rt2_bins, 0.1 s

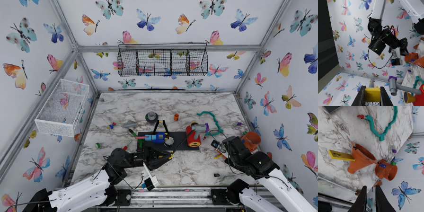R 173 -306 167, 57 -27 -78, 63 -46 62, 16. L 101 23 304, 2 -98 21, -8 -21 -97, 22. Camera -114 60 881, 63 0 -77, -1 -100 0

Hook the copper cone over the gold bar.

0 130 129 126 121 133 140 209 128 128 128 128 128 128 223
